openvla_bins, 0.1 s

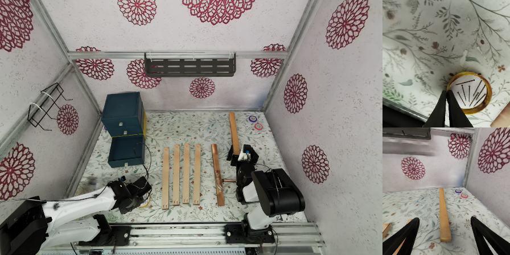R 253 107 858, 16 -71 68, 99 12 -11, 94. L -270 353 806, -12 45 88, 86 -39 32, 3. Camera 872, 0 -64 -77

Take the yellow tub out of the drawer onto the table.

128 128 128 128 128 128 255 128 128 128 128 128 128 0
